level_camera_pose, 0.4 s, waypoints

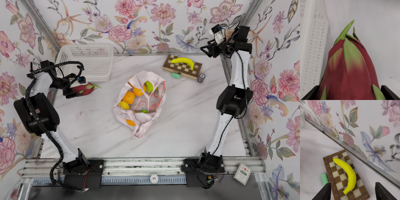R 303 688 684, -59 49 63, 74 2 68, 59. L -409 826 502, 42 86 30, 19 24 -95, 83. Camera 931, -1 89 46, 100 1 0
R576672421441549563574502568059 L398706375542586530519524405083

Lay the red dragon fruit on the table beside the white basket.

R576672421440549563574502568060 L399713380547581535517530406078
